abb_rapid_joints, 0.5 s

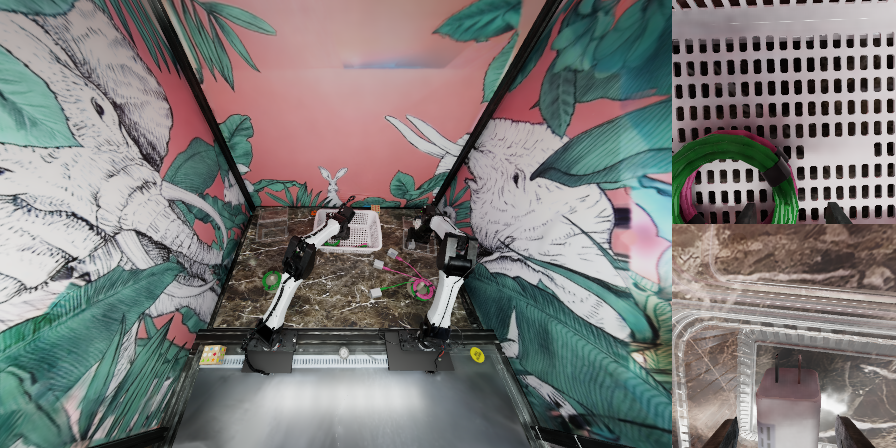R joints -10 126 99 -53 -6 0, 461 -368 46, 19 7 -98, -16 -98 -10, 54. L joints -32 140 122 -53 -11 -26, 481 30 60, 38 -3 -93, -7 -100 0, 38. Camera -119 63 900, 63 -1 -77, 0 -100 2
T_ROB_R: MoveAbsJ [-9.6,126.4,98.9,-52.5,-6.0,-0.5], vmax, fine, tool0;
T_ROB_R: g_MoveTo 54.0;
T_ROB_L: MoveAbsJ [-31.5,139.8,122.4,-52.6,-11.1,-26.5], vmax, fine, tool0;
T_ROB_L: g_MoveTo 37.7;

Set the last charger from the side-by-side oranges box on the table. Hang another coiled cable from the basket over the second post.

T_ROB_R: MoveAbsJ [-9.5,127.2,96.1,-49.3,-6.2,-1.5], vmax, fine, tool0;
T_ROB_R: g_MoveTo 53.6;
T_ROB_L: MoveAbsJ [-31.5,140.2,119.3,-50.3,-11.0,-26.5], vmax, fine, tool0;
T_ROB_L: g_MoveTo 38.2;
